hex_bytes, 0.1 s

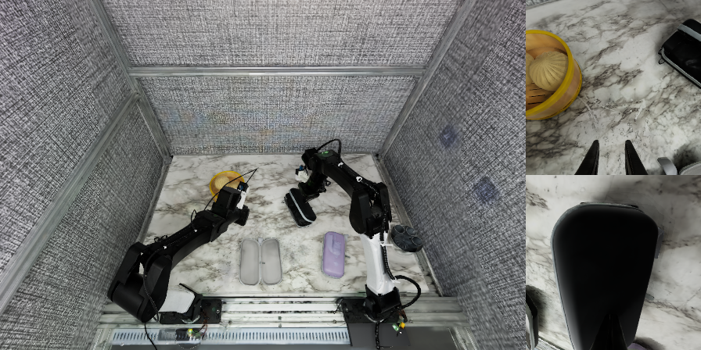R 176 819 529, -21 97 -9, 90 23 36, 0. L -84 779 464, 29 71 64, 91 0 -42, 23. Camera 905, 0 77 63, 100 1 0

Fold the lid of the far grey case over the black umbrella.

7FF7908677798057F9FFF800800800800800800C45
